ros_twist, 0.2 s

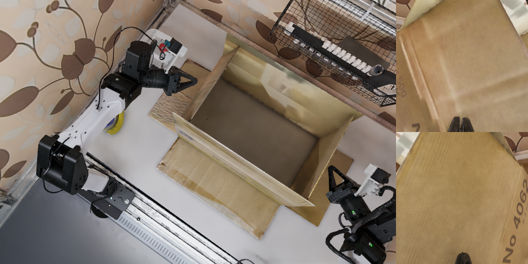R 413 -260 238, 61 70 -38, 34 -66 -66, 0. L 424 218 240, 56 -73 -38, -38 -64 66, 0. Camera 157 21 1065, 17 12 -98, 54 -84 -1

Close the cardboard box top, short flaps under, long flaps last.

right_twist: {linear: {x: 0.028, y: 0.153, z: -0.059}, angular: {x: -0.59, y: -0.10, z: 0.44}}
right_gripper: {position: 0.000}
left_twist: {linear: {x: 0.017, y: -0.155, z: -0.061}, angular: {x: 0.52, y: -0.10, z: -0.40}}
left_gripper: {position: 0.000}
